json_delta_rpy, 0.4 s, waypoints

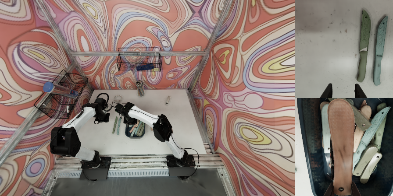R 259 55 120, 13 -2 -99, -3 -100 1, 21. L 289 275 109, 13 0 -99, -1 -100 0, 28. Camera -120 -68 896, 64 0 -77, -1 -100 -1

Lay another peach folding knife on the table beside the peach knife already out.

{"right": {"position": {"x": -8.4, "y": -117.0, "z": -4.7}, "rotation": {"roll": 0.4, "pitch": 0.5, "yaw": 1.3}, "grip": 0.00}, "left": {"position": {"x": 0.0, "y": 0.1, "z": 0.1}}}
